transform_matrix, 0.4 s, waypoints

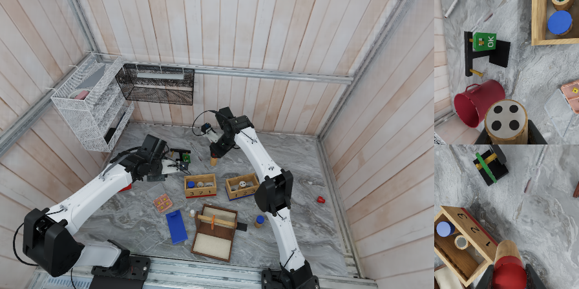R 431 4 175, 14 39 -91, 82 -56 -11, 29. L 326 198 190, 53 -6 -85, -85 -12 -52, 31. Camera -106 -41 880, 64 4 -77, 9 -100 2
right matrix: 0.547 0.825 0.144 0.431 0.733 -0.555 0.393 0.004 0.404 -0.109 -0.908 0.175; gripper: 0.029
left matrix: 0.072 -0.847 0.527 0.326 -0.991 -0.120 -0.058 0.198 0.112 -0.518 -0.848 0.190; gripper: 0.031

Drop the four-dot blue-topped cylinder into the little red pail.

right matrix: 0.598 0.767 0.231 0.460 0.720 -0.641 0.264 0.020 0.351 0.008 -0.936 0.082; gripper: 0.019
left matrix: 0.634 -0.576 0.517 0.396 -0.657 -0.753 -0.034 0.244 0.409 -0.318 -0.856 0.194; gripper: 0.020
